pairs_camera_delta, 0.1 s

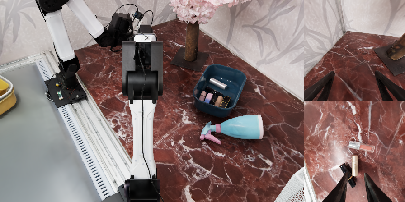R -50 -92 1029, -16 37 91, 97 -13 22, 39. L -40 -292 1187, 58 -23 78, 77 48 -43, 93. Camera 738, 0 -70 -72

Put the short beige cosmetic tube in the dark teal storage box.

R: position x=-4 y=+2 z=+7 rotation rx=+0.1 ry=+0.8 rz=+0.0 grip=+1 | L: position x=+0 y=+0 z=+0 rotation rx=+0.1 ry=+0.0 rz=+0.0
